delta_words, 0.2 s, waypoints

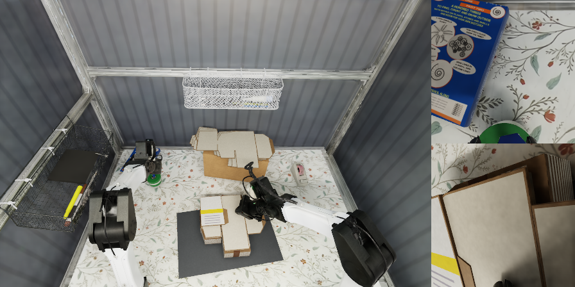R 91 824 410, -56 78 28, 78 61 -14, 0. L -293 787 611, -13 76 63, 99 10 8, 31. Camera 902, 0 72 69, 100 0 0

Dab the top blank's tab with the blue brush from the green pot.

R right 3 down 7 near 4 tipnear 1 tipright 1 L right 1 down 1 away 4 cw 1 tipright 1 close 1
